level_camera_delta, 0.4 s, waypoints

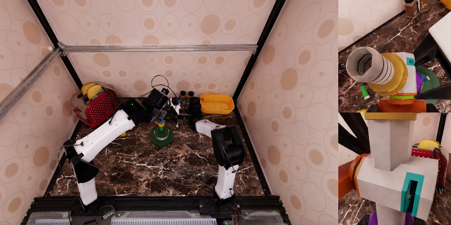R -37 644 534, -100 3 7, 7 1 100, 40. L -53 582 501, 13 69 71, 86 27 -42, 45. Camera 878, 1 77 64, 100 -1 0

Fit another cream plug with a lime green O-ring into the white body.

R501498501503500500514 L501502500500502501489
